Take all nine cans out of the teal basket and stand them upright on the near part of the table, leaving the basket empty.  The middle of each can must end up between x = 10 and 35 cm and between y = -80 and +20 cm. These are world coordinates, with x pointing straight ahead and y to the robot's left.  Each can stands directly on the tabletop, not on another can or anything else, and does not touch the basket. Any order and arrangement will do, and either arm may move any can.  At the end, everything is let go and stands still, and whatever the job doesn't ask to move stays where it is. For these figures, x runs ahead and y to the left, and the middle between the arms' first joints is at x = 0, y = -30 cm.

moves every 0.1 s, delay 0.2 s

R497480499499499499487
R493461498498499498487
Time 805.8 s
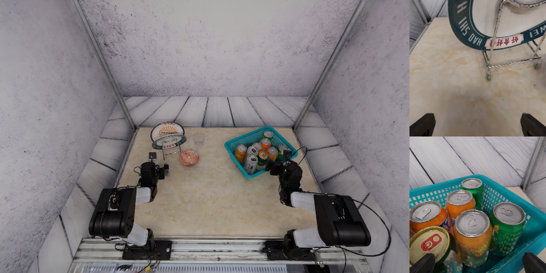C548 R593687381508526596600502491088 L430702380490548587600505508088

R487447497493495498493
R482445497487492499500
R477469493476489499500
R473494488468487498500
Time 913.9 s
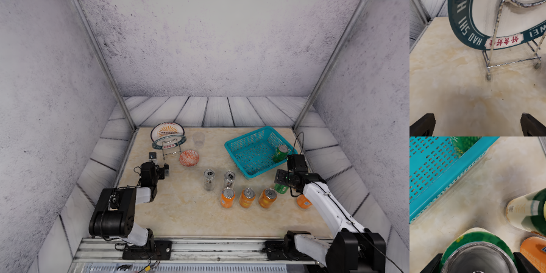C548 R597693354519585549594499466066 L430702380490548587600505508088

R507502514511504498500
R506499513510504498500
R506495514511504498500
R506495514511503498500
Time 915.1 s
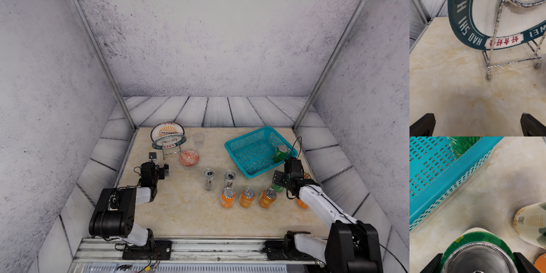C548 R597700358520581555594501465066 L430702380490548587600505508088

R505496503505503498500
R504496503504503498500
R503496502503502499500
R503496501502502499500
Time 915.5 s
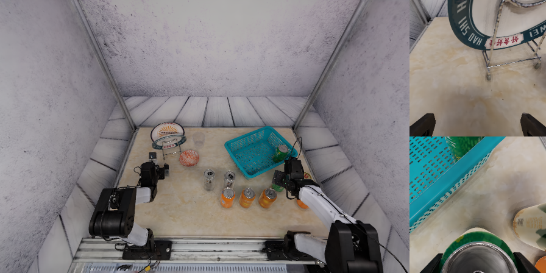C548 R598700358521580556593501464066 L430702380490548587600505508088

R502496501
R501496501
R500496501
R500496502
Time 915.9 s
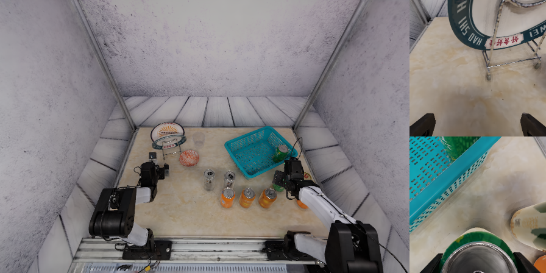C548 R599700358523579556593500462066 L430702380490548587600505508088

R500497502
R499498502
R499498502
R499498502
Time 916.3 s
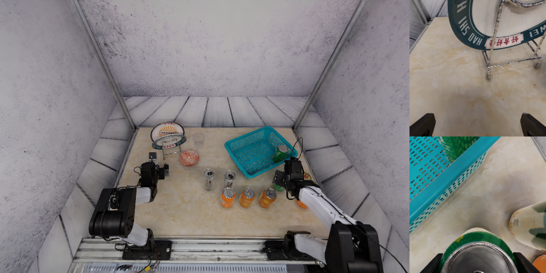C548 R599699358523579557592500462066 L430702380490548587600505508088

R500498502
R499498502
R499498502
R500498502
R500498502501499500516
R500498501501500500516
R502483504500500500511
R503472504497500500500
R506466514492495501495
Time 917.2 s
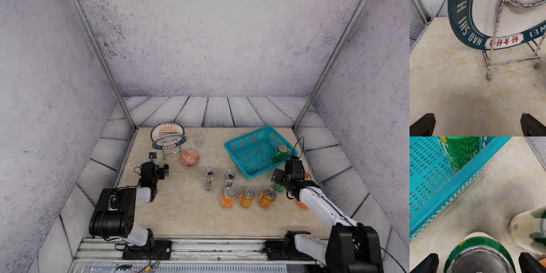C548 R599696360524576561592502462081 L430702380490548587600505508088

R507471520487489502495
R508491522480483503495
R503509521475478503500
R496521507476481504500
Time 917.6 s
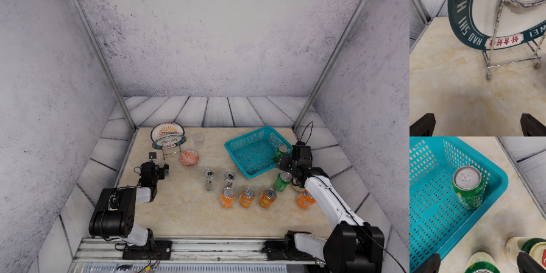C548 R604677373522573565594503465076 L430702380490548587600505508088

R494523507477480504500
R496521510477478504500
R500518521477477504500
R500520521478478504500
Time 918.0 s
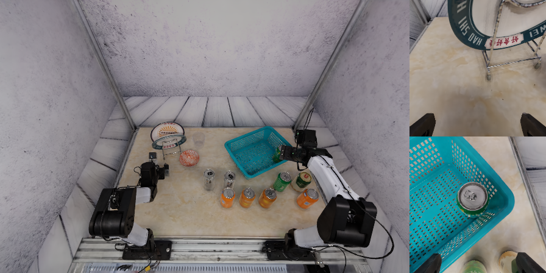C548 R606676382513582556598498480075 L430702380490548587600505508088

R496523511479481504500
R494525503480484504500
R495525498482488505500
R496524497484491505500
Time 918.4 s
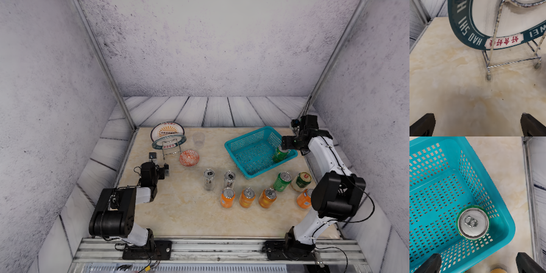C548 R608675395506587550600495496075 L430702380490548587600505508088

R496524495485493505500
R495524493486493505500
R495524493487494505500
R495524493487495506500
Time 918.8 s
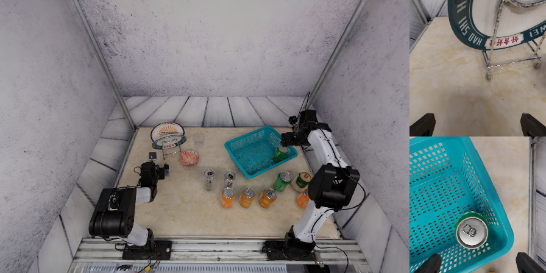C548 R609675399505589546600494502075 L430702380490548587600505508088

R496523494488495506500
R496523494488495506500
R496524491488496505500
R495524489488496505500
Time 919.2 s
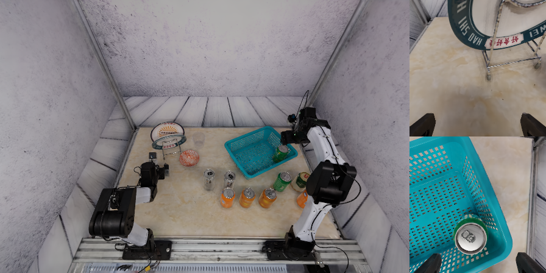C548 R610675401503589545600494504075 L430702380490548587600505508088

R494524487489497506500
R494524486489497506500
R494524487489498506500
R494524487489498506500
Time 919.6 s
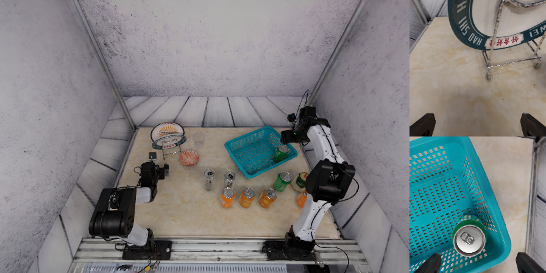C548 R610675402503590544600494505075 L430702380490548587600505508088

R495521488491498505500
R496513490494498503500
R497505493497499502500
R498503495
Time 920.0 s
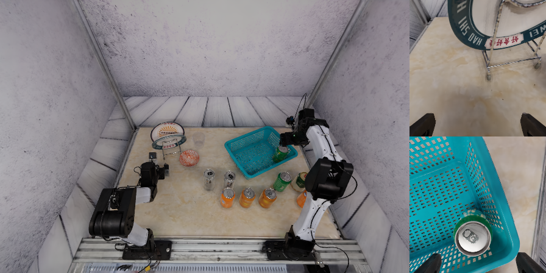C548 R609680400499593537600498507075 L430702380490548587600505508088

R499503497
R500502498
hold
hold
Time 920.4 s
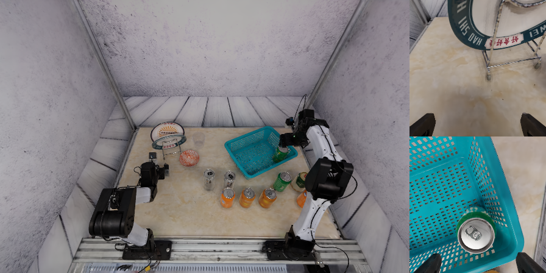C548 R608681399497593536600500508075 L430702380490548587600505508088

hold
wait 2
R499512504
R497523506
R496528508
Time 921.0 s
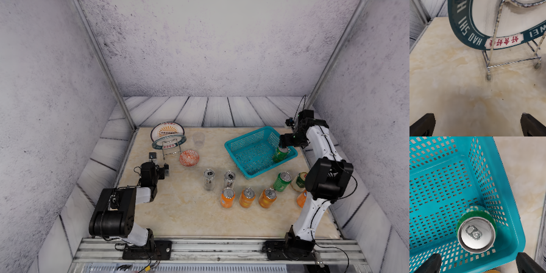C548 R608682398497594535600500508075 L430702380490548587600505508088

R497523512
R499513514504500499500
R499512513504500499500
R498514511
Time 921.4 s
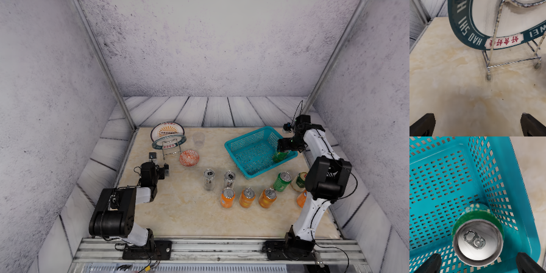C548 R608690398497594534600500508075 L430702380490548587600505508088

R498516509
R498515509
R498513509
R498513508
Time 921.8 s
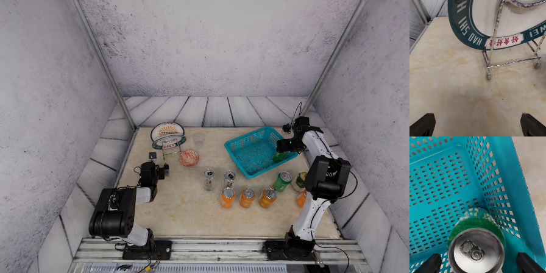C548 R608693399497594535600500508075 L430702380490548587600505508088

R497513507
R497513507
R497510507
R497507507
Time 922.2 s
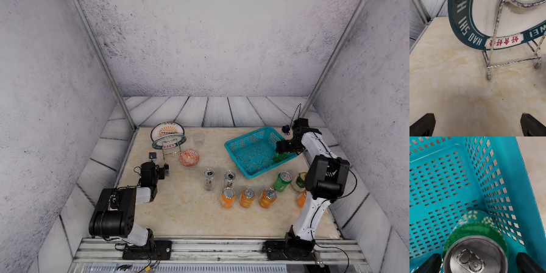C548 R608696399497594535600500508075 L430702380490548587600505508088

R497505506
R497505505
R497505505
R497505504
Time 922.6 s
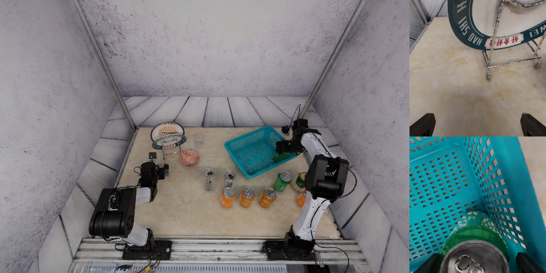C548 R609696400498593536600500508075 L430702380490548587600505508088

R498504502
hold
hold
hold
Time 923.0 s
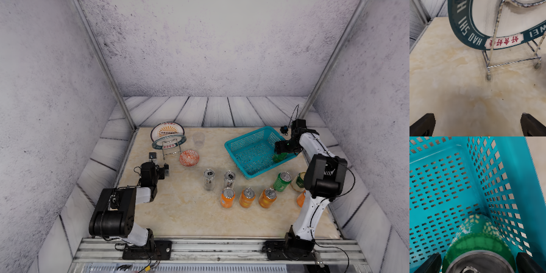C548 R607698401497593536600500508075 L430702380490548587600505508088

hold
R501499500499500499495
R501499500499500499495
R501499500499500500490
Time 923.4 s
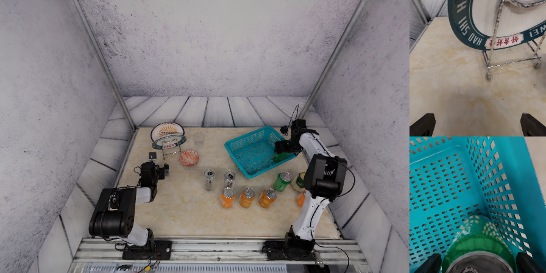C548 R608698401498593536600500508073 L430702380490548587600505508088

R500499500500500500490
R500498500500500500490
R500498500500500500490
R500498500500500500495
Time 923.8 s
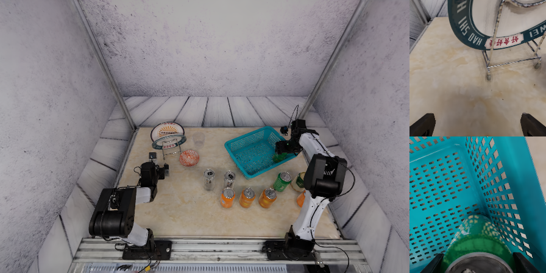C548 R608698401498593536600499508065 L430702380490548587600505508088

R500498500500500500495
R498479504500500500495
R495460507500500500505
R497439507502499500500
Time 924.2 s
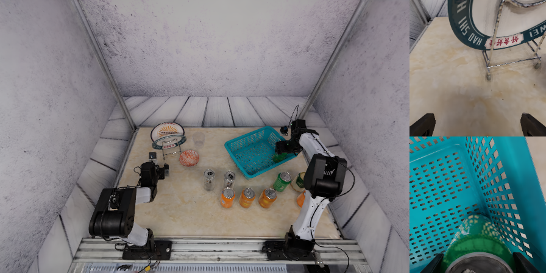C548 R608698401498594535600500508065 L430702380490548587600505508088

R499424504504498500500
R497420497504496500500
R494425490501494500500
R485437477499493501500
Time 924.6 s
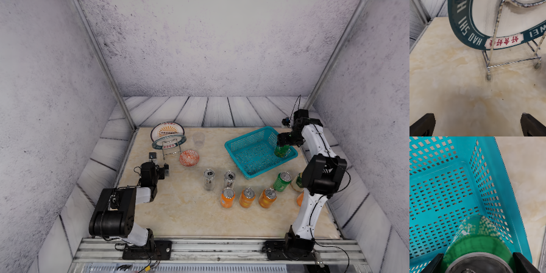C548 R607678404498593537600498508065 L430702380490548587600505508088

R476445467497492501500
R468461459496491502500
R465468459498491502500
R467473461500492501500
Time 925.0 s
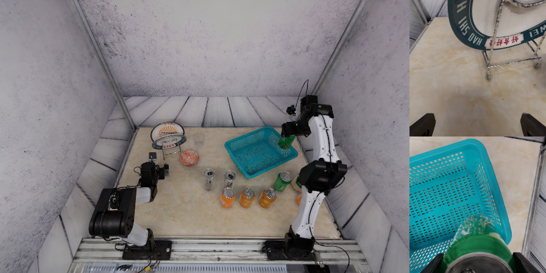C548 R603661399497593535599498514065 L430702380490548587600505508088

R469471461504493501500
R469468463508493501500
R470471465510494501500
R470475470511494501500
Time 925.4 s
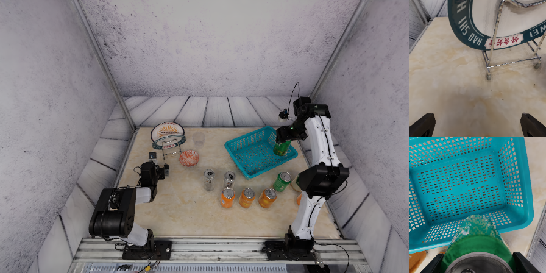C548 R592660386493596526598501522065 L430702380490548587600505508088

R470479474511495501500
R471482476511495501500
R472483475511495501500
R472483474510496502500
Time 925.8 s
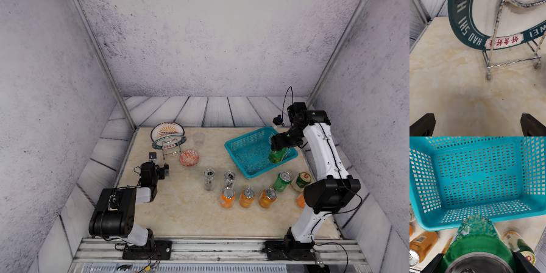C548 R581658374491596526596501530065 L430702380490548587600505508088

R472482474510496502500
R472483473510496502500
R472485472510496502500
R472486472509496503500
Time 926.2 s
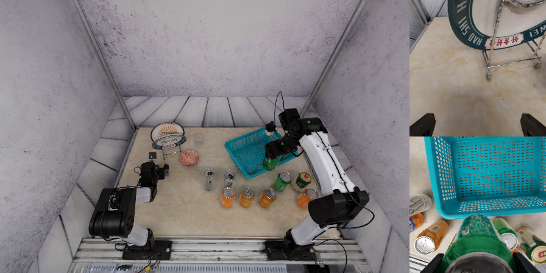C548 R572657363489596526593501536065 L430702380490548587600505508088

R472486473509496503500
R472487474508497503500
R472489473508497503500
R473490472507498504500
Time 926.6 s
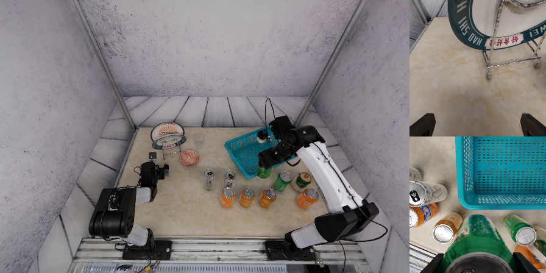C548 R561656352487596526590500544065 L430702380490548587600505508088

R473490471507498504500
R474490472507498504500
R474490471506498504500
R474491471505499504500
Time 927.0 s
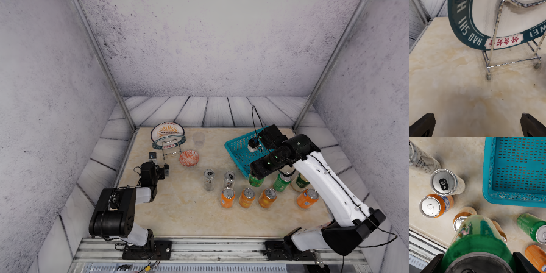C548 R551656341484595526586500551065 L430702380490548587600505508088

R475492471505500504500
R476493471505500504500
R477493471504500504500
R477492472504500504500
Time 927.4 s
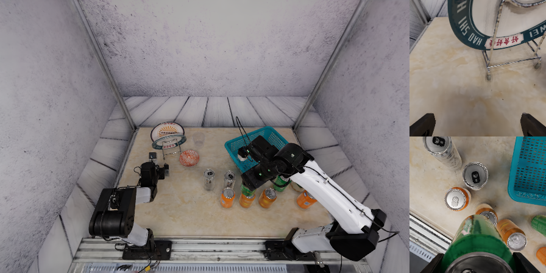C548 R540655330482595525582500557065 L430702380490548587600505508088

R477494472504501505500
R475496473504501505500
R475497475504501505500
R480512485504501504500
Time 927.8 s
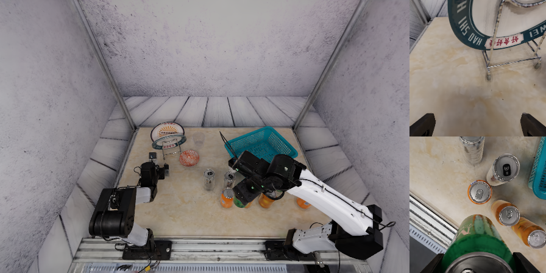C548 R532655318480595524578501562065 L430702380490548587600505508088

R485526494504502504500
R489533501504502504500
R490532505506501507500
R489526509507499511500
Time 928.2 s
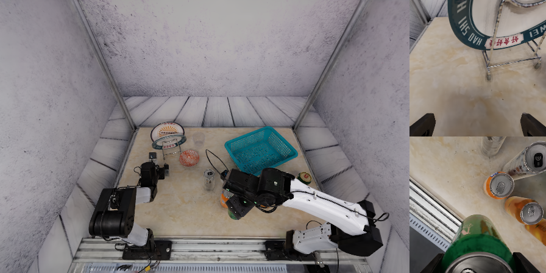C548 R528666311485597521577498564065 L430702380490548587600505508088

R488526510507498512500
R488527510507498511500
R485529510507497511500
R485528510506497511500
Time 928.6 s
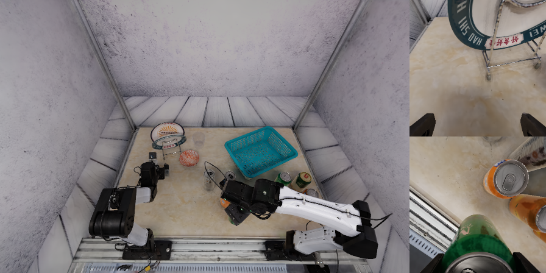C548 R529680311485597521576498565065 L430702380490548587600505508088

R485514510506497511500
R485508510506498512500
R484506510506498512500
R487509508505499510500
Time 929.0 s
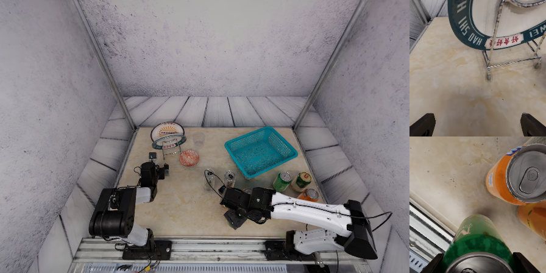C548 R528690311483596522575498566065 L430702380490548587600505508088

R490507507504499509500
R489504507504499509500
R489503507504499508500
R490502507504499508500
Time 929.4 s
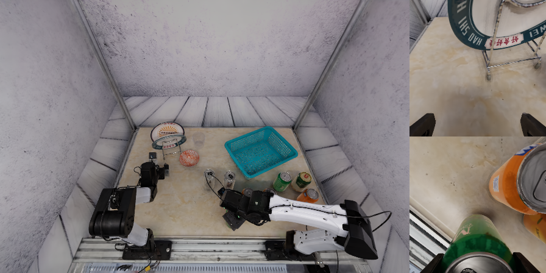C548 R527696311481596523575499567065 L430702380490548587600505508088

R490502507504499507500
R491503507504500507500
R491503506503500506500
R492502506503500506500
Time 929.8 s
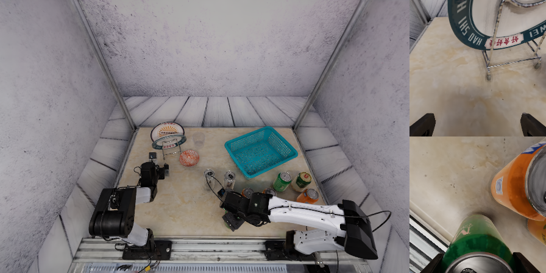C548 R527698312480595523574500567065 L430702380490548587600505508088

R492500506503500506500
R493500506503500505500
R495499505503500504500
R495499505502500504500
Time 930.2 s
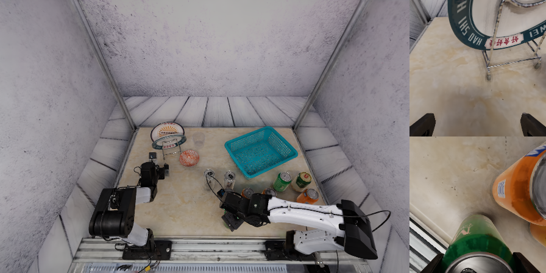C548 R526699312478595524574500567065 L430702380490548587600505508088

R496499505502500504500
R496499505502500504500
R496499504502499503500
R498499502502499503500
